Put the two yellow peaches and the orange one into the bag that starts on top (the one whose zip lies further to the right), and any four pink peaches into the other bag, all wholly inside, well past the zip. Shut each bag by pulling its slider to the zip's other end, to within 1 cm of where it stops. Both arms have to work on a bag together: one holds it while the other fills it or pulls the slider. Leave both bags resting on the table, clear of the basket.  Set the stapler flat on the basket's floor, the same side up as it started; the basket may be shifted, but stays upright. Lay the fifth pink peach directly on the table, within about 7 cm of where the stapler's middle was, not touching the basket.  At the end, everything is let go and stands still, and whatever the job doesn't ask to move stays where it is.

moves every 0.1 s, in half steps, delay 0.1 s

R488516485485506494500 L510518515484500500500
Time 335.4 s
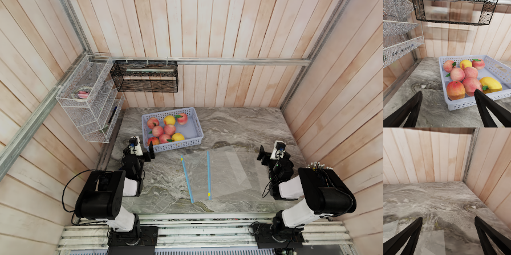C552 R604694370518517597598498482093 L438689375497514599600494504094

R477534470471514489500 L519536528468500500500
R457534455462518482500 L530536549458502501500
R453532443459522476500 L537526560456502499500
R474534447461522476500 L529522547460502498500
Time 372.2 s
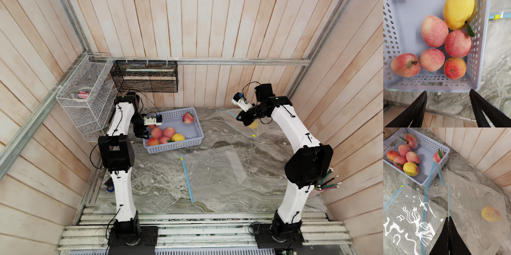C552 R559668396457580541570501571001 L441696394518598510520507402077

L505576493488496515500
L501572494487496508500
L497560494489496505500
L497556494490494503500
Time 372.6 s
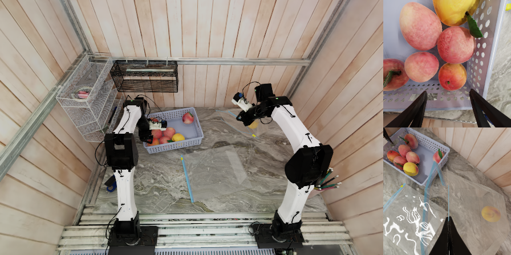C552 R559668396457580541570501571001 L444706393513599503519500402077

L499548492492494503500
L499542492492494503500
L500538496494496505500
L501536494494496505500
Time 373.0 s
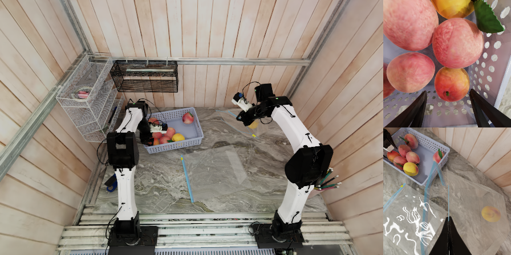C552 R559668396457580541570502571001 L444711392513599499520497402077

L503532492494496503500
L503530492492496503500
L503530492492496503500
L503532492492498503500
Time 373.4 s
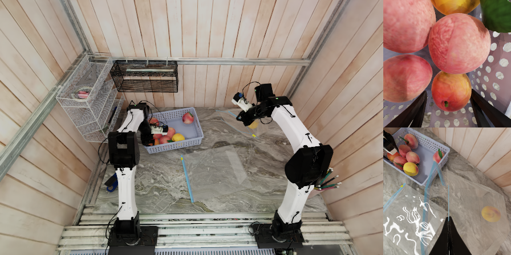C552 R559668396457580541570502571001 L444715391513599497520494402077

L503522494494498503500
L501516494496498504495
L499514494496496504495
L499512494496496504491
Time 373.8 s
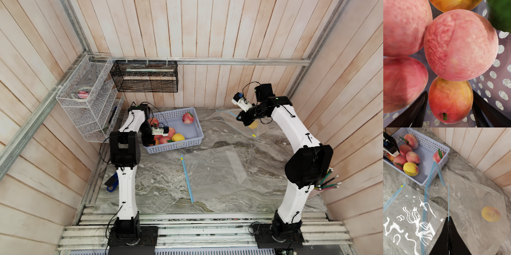C552 R559668396457580541570502571001 L445716391513599496519493402072

L497512494496496502491
L497512494496496502491
L497510494496498502491
L497510494498498502491
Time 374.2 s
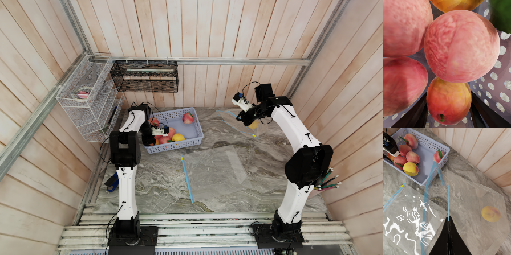C552 R559668396457580541570502571001 L445717391513599496520493402065

L497508494498498502491
L497506494498498502495
L497506494498498500495
L497506494498498500495
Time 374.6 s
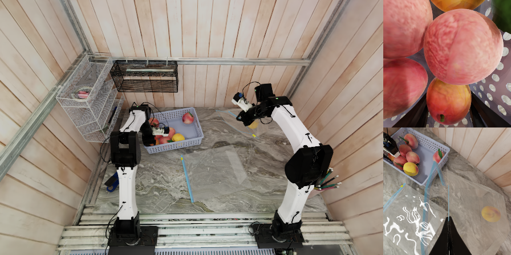C552 R559668396457580541570502571001 L445717391512599496520493402064

L497506494498498500506
L497506494
L497506494
L497506494
L497506494
L497506494
L497506494
L501460494514498496500
L506414495528498495500
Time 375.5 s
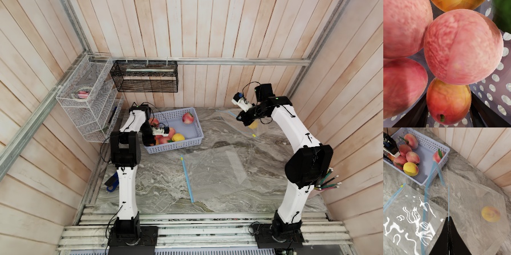C552 R559668396457580541570502571001 L445717391512599497521494402064

L515372494526488481500
L525336505524480467500
L526360513521484470500
L540384520519484470500
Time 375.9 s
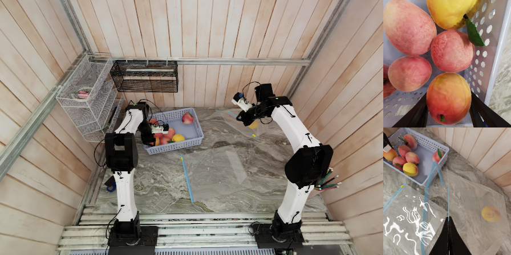C552 R559668396457580541570502571001 L448704390520598506526500404065

L557408524517484470500
L576412532519482468500
L587408541521484468500
L596406546522486465500
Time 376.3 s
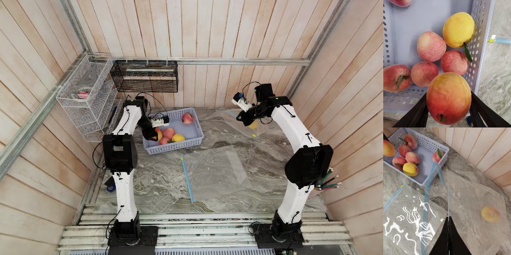C552 R559668396457580541570502571001 L455697393529595510535499406065

L596406550524486465500
L569426539519488472500
L569434537517488472500
L573430540519488472500
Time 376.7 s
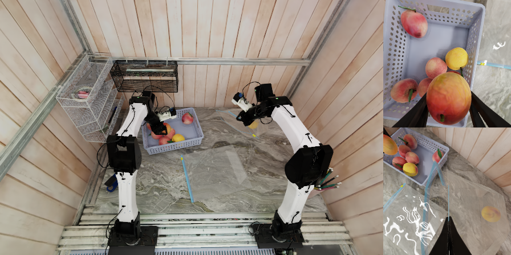C552 R559668396457580541570502571001 L466690397538591517541500409065

L584422549521488470500
L571432542519492474500
L573432542519492472500
L573436542519490470500
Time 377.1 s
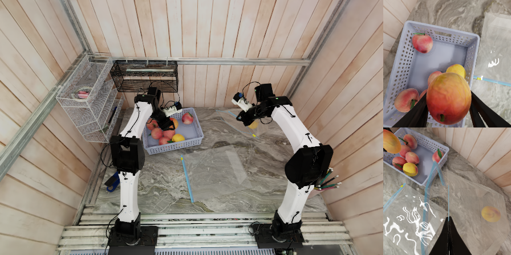C552 R559668396457580541570502571001 L477684401545586523546500411065

L584430547521488468500
L569434543519492472500
L573428544521492471500
L574424548523492469500
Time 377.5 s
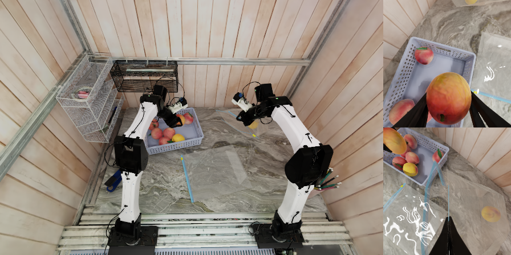C552 R559668396457580541570502571001 L486681405551581529552497414065

L582420551524490467500
L569426543523494473500
L573420542523494471500
L573416544525492469500
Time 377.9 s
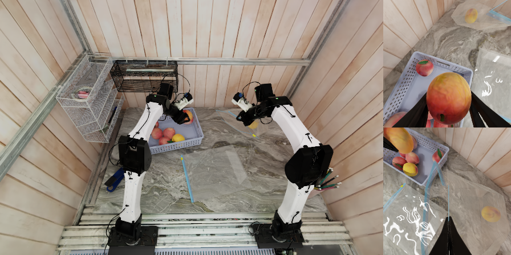C552 R559668396457580541570502571001 L496676409557575534556496417065

L582408549528490465500
L569416541527492471500
L584406531530490464500
L597396521534486460500
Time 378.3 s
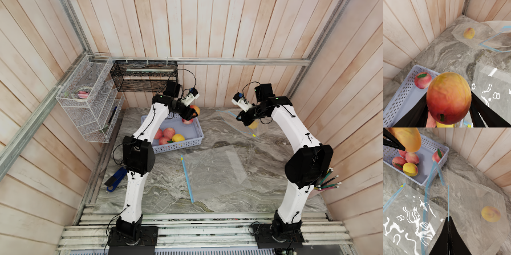C552 R559668396457580541570502571001 L506671413562566542560493420065

L599392501534484458500
L593364484538484458500
L558342494542486463500
L526338513543490469500
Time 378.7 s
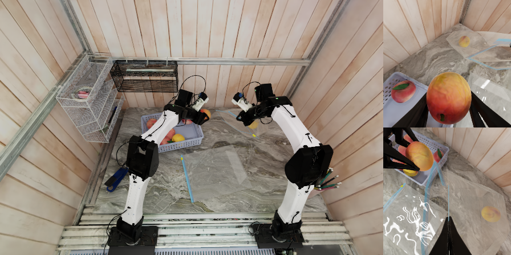C552 R559668396457580541570502571001 L522674407567559545564486424065

L523348511541488469500
L527378493533488472500
L538394476527490475500
L545390469527494475500
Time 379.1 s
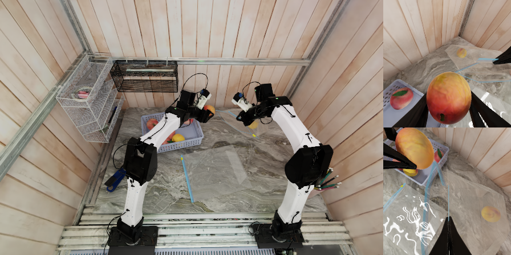C552 R559668396457580541570502571001 L525669406568552552567485428065

L542382475529496475500
L526382483532496476500
L517384490530496479500
L513388492530496481500
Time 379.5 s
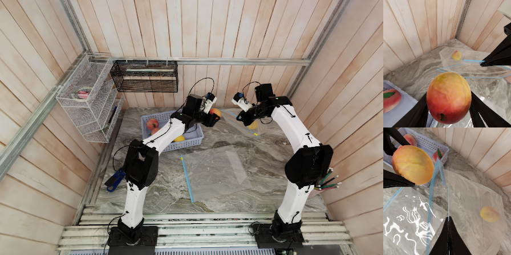C552 R559668396457580541570502571001 L531668402569549553567482428065

L510390497528498483500
L506400495526500485500
L503406494525502487500
L501410492523504489500
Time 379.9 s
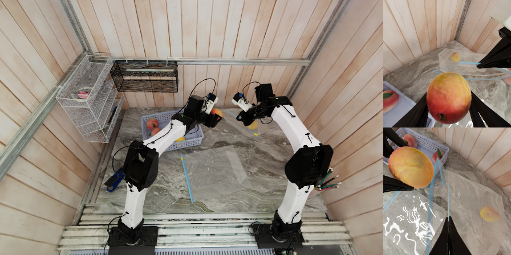C552 R559668396457580541570502571001 L532667401569548554568482429065

L503414488523506491500
L503412490523506491500
L503412490523506491500
L503410492523504489500
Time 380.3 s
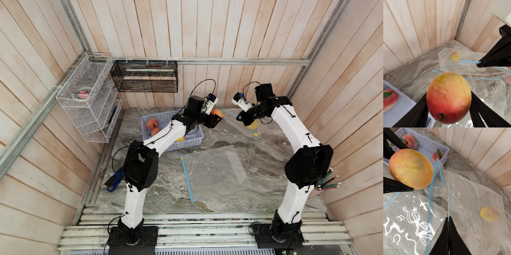C552 R559668396457580541570502571001 L532668400569548554568482428065

L503410492523504489500
L503410492523504489500
L503408494523504489500
L502414496521504490500
L502434500517504492500
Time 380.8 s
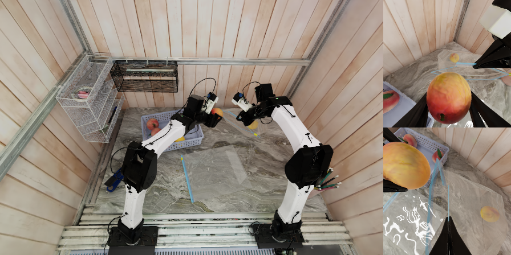C552 R559668396457580541570502571001 L532661399571544555567484427065

L504464502511502495500
L505488506506502497500
L503498506
L502502504
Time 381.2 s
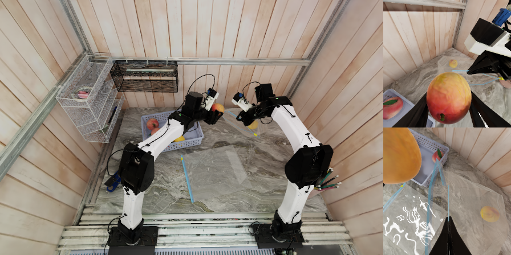C552 R559668396457580541570502571001 L532656399573539556565487425065

L502504504
L500504504
L500506504
L500508504
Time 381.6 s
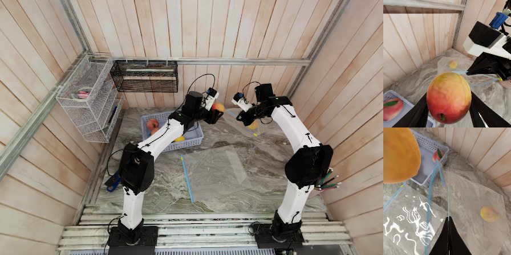C552 R559668396457580541570502571001 L533655399573538557565487425065

L500510502
L500512502
L500512502
L500510502
L500510502
L500510502
L500510502
L500508502
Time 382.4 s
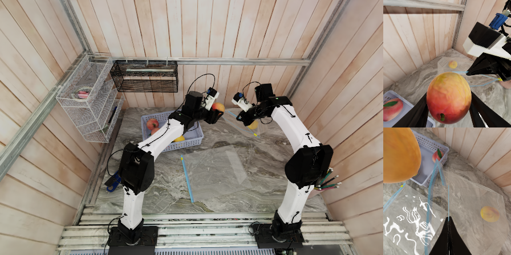C552 R559668396457580541570502571001 L533656399573539556565487425065

L498504500
hold
hold
L527510493498496502500
L555520486496494504500
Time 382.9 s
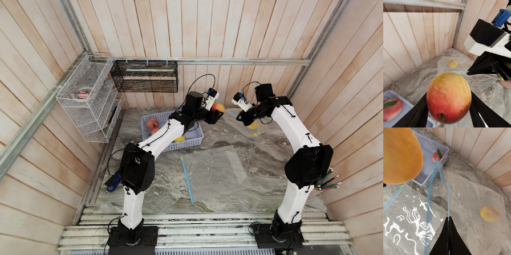C552 R559668396457580541570502571001 L533656399573539556565487425065

L559522485496492504500
L568526480498496502500
L562528483
L544516493502494500500
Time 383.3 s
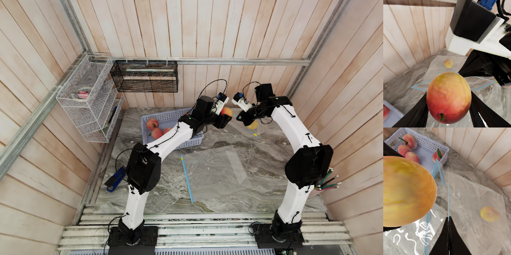C552 R559668396457580541570502571001 L545661394573542554564487424065

L528530501504494498500
L518546502504496496500
L512566503500496500500
L510586499494496505500
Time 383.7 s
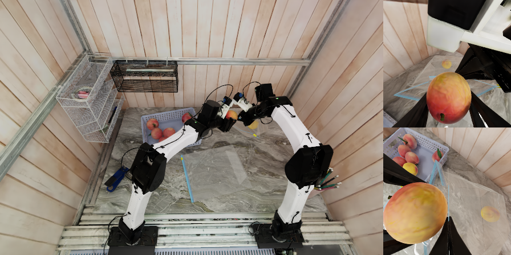C552 R559668396457580541570501571001 L549665394573539556564488424065

L511584495493496507500
L511570493493498507500
L514556496493498507500
L514544502492498505500
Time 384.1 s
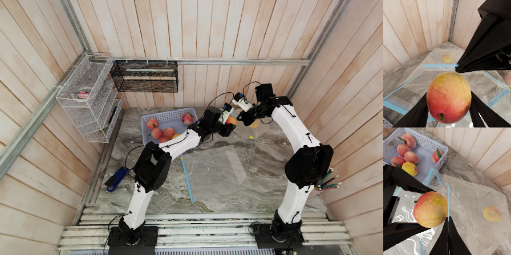C552 R559668397457581541570501571001 L551676394572543555565488425065

L513536507494498505500
L513524507494498505500
L511518505494496505500
L509518505494496505500
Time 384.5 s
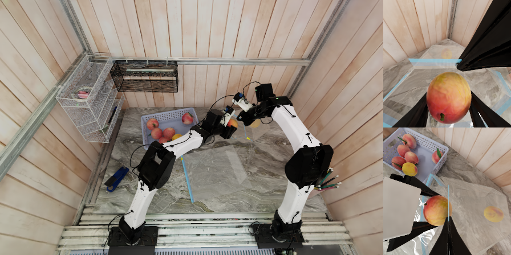C552 R559668397457580541570501571001 L553679395571545554565488425065

L508524503493496507500
L508530503493498507500
L504528500493496507500
L498526498493496507500
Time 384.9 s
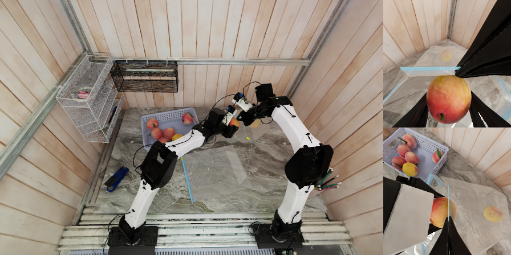C552 R559668397457580541570501571001 L556680396571545553564488424065

L494524499493496507500
L494520499495496507500
L496518498494496505500
L496518500494496505500
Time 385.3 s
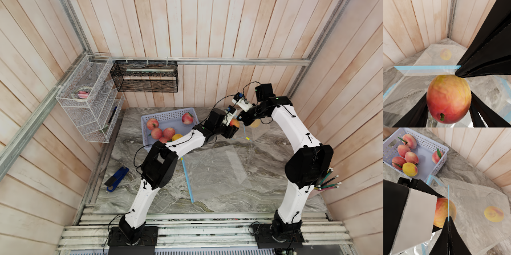C552 R559668397457580541570501571001 L555681396571546553565488425065

L496518500494496505500
L496516500496498504500
L496512500
L496508500
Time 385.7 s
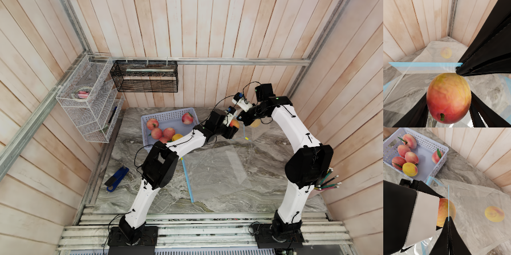C552 R559668397457580541570501571001 L555682395570548553565488425065

L496506502
L498504502
hold
hold
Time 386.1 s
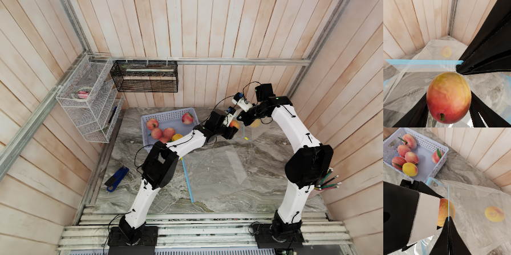C552 R559668397457580541570501571001 L555683395569549553565488425065

hold
hold
hold
L500498500500500500515
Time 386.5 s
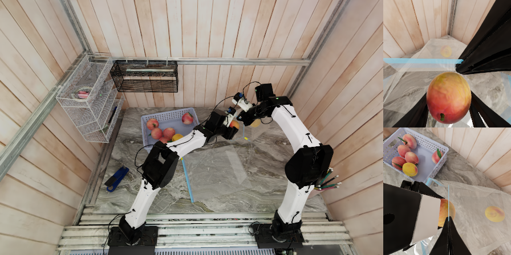C552 R559668397457580541570501571001 L555683395569549553565488425065

L500500500500500500515
L498500500500500500510
R502502496 L492500505
R502502496 L494500505
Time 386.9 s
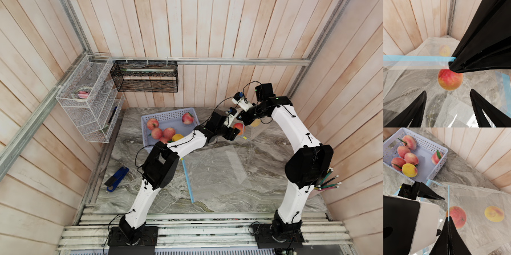C552 R559667397457580542570501571001 L556683394570549552565488425078

R500502496 L494500505
R500502496 L470480483
R500502496 L446458464498502500500
L421444461
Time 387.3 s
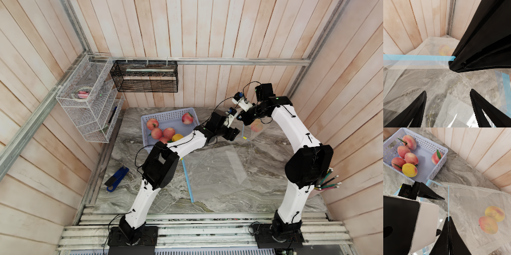C552 R559668397456580541570501571001 L555684392570551551564487425078

L411420474500502500500
R502498504 L418414485
R503498506 L420428491502502500500
R503496508 L420450491496502502500
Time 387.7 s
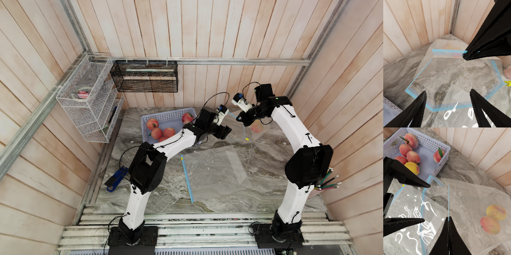C552 R559668395456581539570503572001 L540675392568550553567487427078

R503496508 L424462488492502503500
R503496510 L427468498487492506500
R501494508 L432466506481482506500
R501496508 L435468513475474509500
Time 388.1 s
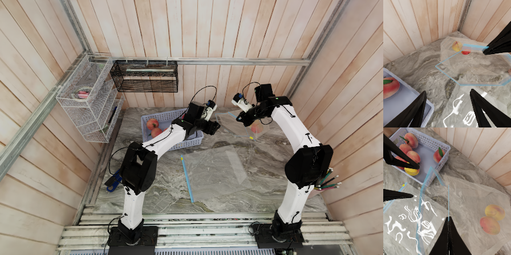C552 R559668395456581539570503572001 L526675396561558553573484433078

R501496508 L434464525473468509500
R503496508 L429484534467464512500
R503498506 L425518533459462515500
R502498504 L445536510463472512500
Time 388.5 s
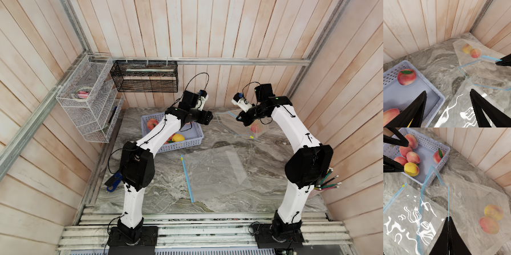C552 R558668396456580540570502572001 L516667405550565557584481449078

L446534506465472512500
L447520508467470510500
L447508514473464507500
L440514507475460507500
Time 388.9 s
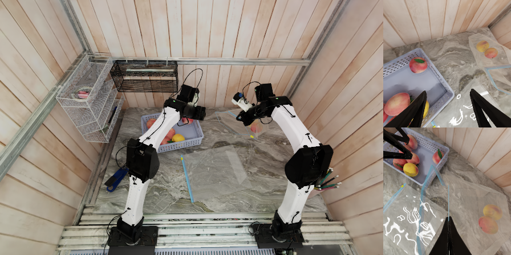C552 R559668396456580541570502571001 L507671411538575555591479466078

L437536479471458509500
L443548462469458510500
L448558449467458510500
L445562440465458510500
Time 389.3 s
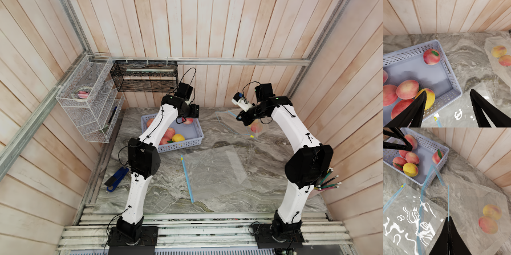C552 R559667396456580541570502571001 L498679409523584549597480488078

L458534450477470507500
L460516452481472506500
L463502454487472506500
L462498452487474506500
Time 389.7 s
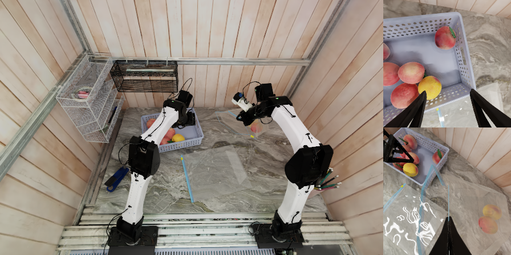C552 R559667396457580541570501571001 L491690404512591539599485506078

L473488461490480503500
L476482466494484503500
L479480470494486503500
L480484468494488503500
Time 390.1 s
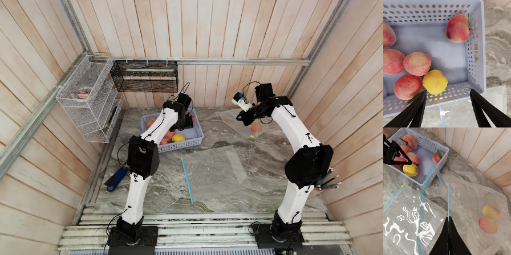C552 R559667397457580541570501571001 L487693400506594534598488516078

L483484470494490503500
L485486470494492503500
L485484470496492502500
L485484472496492502500
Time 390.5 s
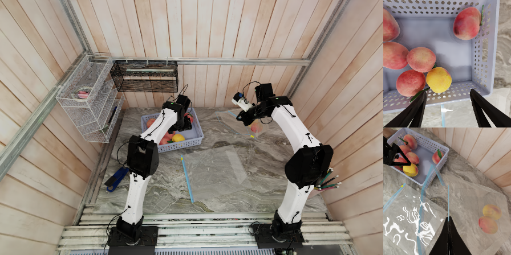C552 R559667397457580541570501571001 L485696399503595530597490520078

L485482472496492502500
L489474477498494500500
L494472479
L496472478
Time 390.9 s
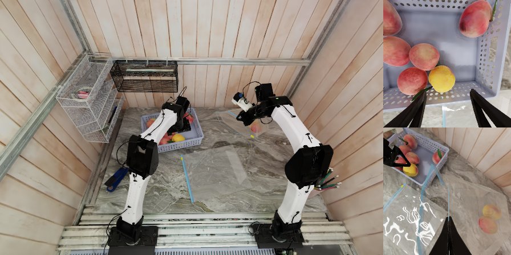C552 R559667397457580541570501571001 L484697398502596528597491523078

L498472478
L498470480
L498472480
L500470484
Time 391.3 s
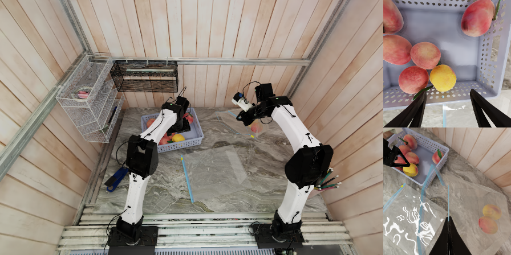C552 R559667397457580541570501571001 L483696396502596528597491524078

L501478488
L501490494
L502504496
L502510498
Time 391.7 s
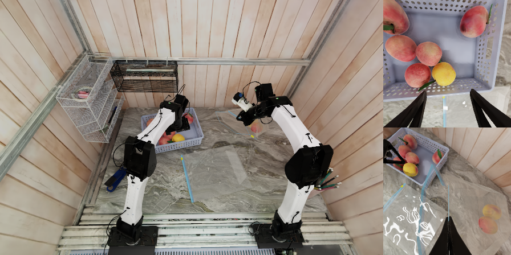C552 R559667397457580541570501571001 L483693395502596529596490525078

L502508500
L502506502
L502504502
L502504502
L502504502
L502504502
L502504502
L502504502
L502504502
L502504502
L502504502
L500504502
L500504502
L500504502
L500504502
L500534498492498501505
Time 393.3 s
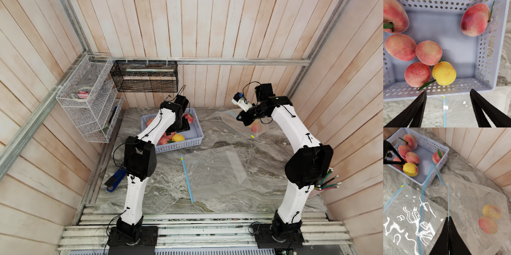C552 R559668396457580541570502571001 L483693395502596528597491524078

L499562494484498504505
L499564494482498502500
L500568498482498504500
L500554502486498502500
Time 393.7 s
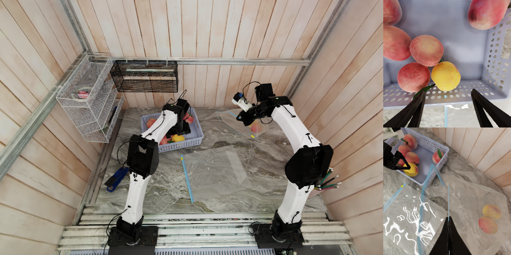C552 R559668396457580541570502571001 L482704394498598520597496525083

L501536506492498499500
L498534504492498499500
L498530504494498499500
L500528504494500499500
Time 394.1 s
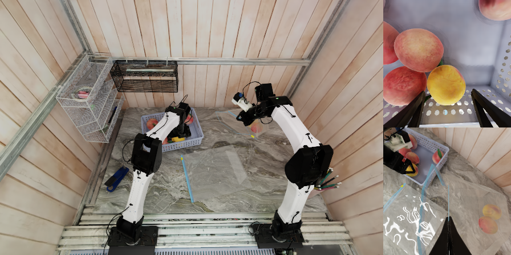C552 R559668396457580541570502571001 L483710395497599517597499525083

L500524502494500499500
L498518504
L498514504496498498500
L496514502
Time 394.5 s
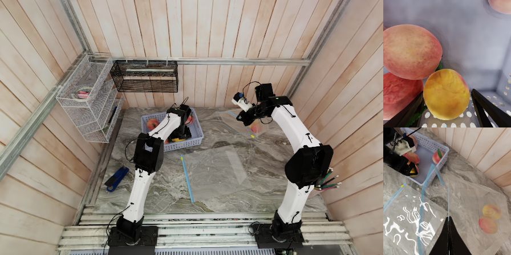C552 R559668396457580541570502571001 L483714396496599514597500525083

L496516502
L494518501494498499500
L494516501
L494512501496498498495
